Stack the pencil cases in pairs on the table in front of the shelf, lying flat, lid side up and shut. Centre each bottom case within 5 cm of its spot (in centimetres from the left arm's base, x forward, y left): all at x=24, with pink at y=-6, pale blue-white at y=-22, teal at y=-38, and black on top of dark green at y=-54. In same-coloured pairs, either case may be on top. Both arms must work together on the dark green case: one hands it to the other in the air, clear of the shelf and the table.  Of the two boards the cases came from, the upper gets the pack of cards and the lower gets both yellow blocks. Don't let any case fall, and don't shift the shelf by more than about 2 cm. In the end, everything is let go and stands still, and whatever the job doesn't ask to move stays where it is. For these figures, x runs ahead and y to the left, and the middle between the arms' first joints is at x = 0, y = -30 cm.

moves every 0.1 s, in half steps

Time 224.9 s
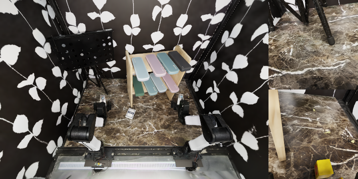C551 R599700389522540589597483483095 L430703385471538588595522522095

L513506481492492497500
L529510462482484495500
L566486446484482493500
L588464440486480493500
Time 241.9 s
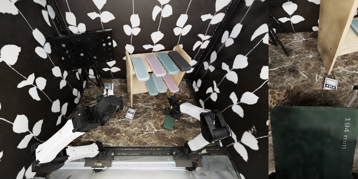C551 R579718362504598521593504464084 L470626345503544590600501496088

R505514488
R512490477488500495500
R518464465484500493500
R522422469493496489500
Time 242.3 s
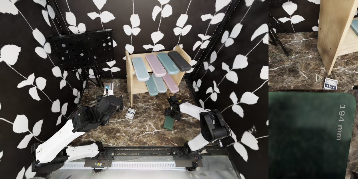C551 R580718359506599515593500464084 L470626345503544590600501496088

R523384486507492486500
R526354494523482484500
R530348494531474482500
R526344498533466484500
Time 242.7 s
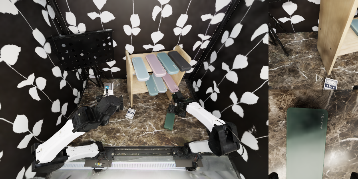C551 R583696359508595529595501470084 L470626345503544590600501496088

R520342507533458486500
R512336525535456488500
R508334531539454491500
R506332532541456493500
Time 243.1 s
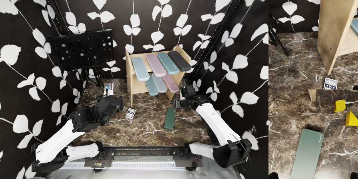C551 R584671364505587549599501489084 L470626345503544590600500496088

R498330532544454497500
R494324532548456499500
R490322531550456501500
R486316529554456504500
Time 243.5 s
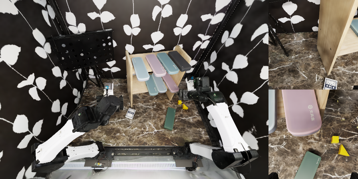C551 R585644370495572569600501506084 L470625345503544590600500496088

R484314529556458506500
R482326529554460508500
R482334529552464508500
R486366523542474507500
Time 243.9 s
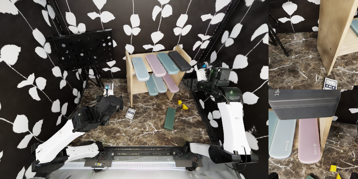C551 R586619374482553583598502520084 L470625345503544590600500496088

R493390518536484504500
R493428508524488502500
R494454504518492501500
R492466501514492501500
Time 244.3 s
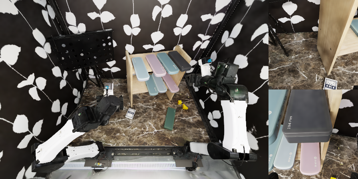C551 R586611376478546586597502523084 L470625345503544590600500496088

R492470501512494499500
R494470502512494499500
R496470502512494499500
R496472502512496499500
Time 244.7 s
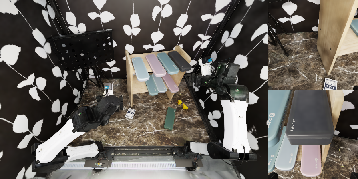C551 R586610376477544587597502525084 L470625345503544590600500496088

R498478500510498499500
R498488500506498500500
R498492498
R498496496
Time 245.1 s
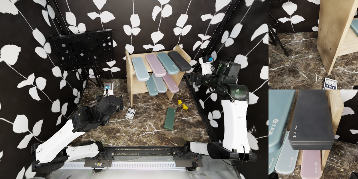C551 R585608377476542588596501527084 L470625345503544590600500496088

R500498496
R500498496
R500498496
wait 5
R498500526502502500500
R494500552504504500500
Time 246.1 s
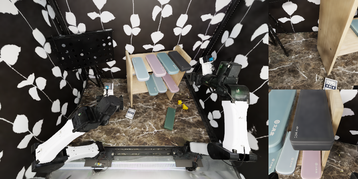C551 R585607377476540588596500527084 L470625345503544590600500496088

R491504572
R486512581
R485514579
R483508571500504500500
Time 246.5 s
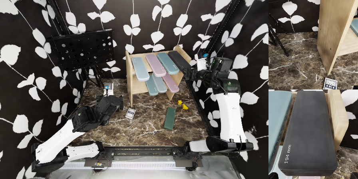C551 R583609388476541588596500526084 L470625345503544590600500496088

R483502565
R484502561500502500500
R487510545
R490516533496500502500
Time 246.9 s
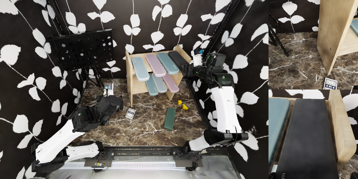C551 R581608395476540588596500527084 L470625345503544590600500496088

R493516518496500502460
R495512514498500502460
R499512514498504500460
R501512514498504500460
